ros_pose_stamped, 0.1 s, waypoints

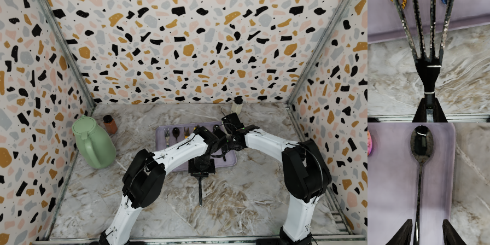R 426 -151 53, 44 4 -90, 14 -99 3, 39. L 251 -9 77, -12 1 -99, -4 -100 -1, 11. Camera -111 68 875, 64 -2 -77, -2 -100 0
right_pose: {position: {x: 0.4261, y: -0.1515, z: 0.0534}, orientation: {x: -0.971, y: -0.069, z: -0.228, w: 0.003}}
right_gripper: {position: 0.0391}
left_pose: {position: {x: 0.2511, y: -0.0089, z: 0.0773}, orientation: {x: -0.998, y: 0.022, z: 0.060, w: 0.004}}
left_gripper: {position: 0.0107}

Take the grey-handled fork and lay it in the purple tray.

right_pose: {position: {x: 0.3559, y: -0.1599, z: 0.1034}, orientation: {x: -0.949, y: -0.119, z: -0.289, w: 0.035}}
right_gripper: {position: 0.0402}
left_pose: {position: {x: 0.2913, y: 0.0002, z: 0.0923}, orientation: {x: -0.979, y: -0.198, z: 0.038, w: 0.004}}
left_gripper: {position: 0.0000}
